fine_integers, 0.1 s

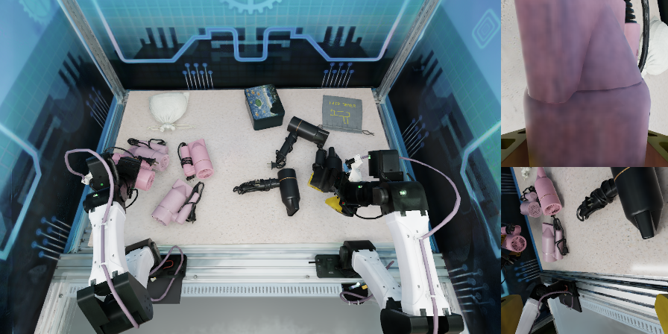R 150 -189 238, 32 67 -67, -23 -63 -74, 92. L 255 382 152, 68 14 -72, 72 -32 62, 65. Camera -172 -1 943, 50 0 -87, 0 -100 0
15026,-18878,23761,-22735,4399,-2621,9214,25496,38194,15238,21125,15971,9663,6494

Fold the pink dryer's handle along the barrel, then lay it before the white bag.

14848,-18153,23417,-22411,3942,-2180,9320,24202,40169,12611,20668,16447,8460,2498
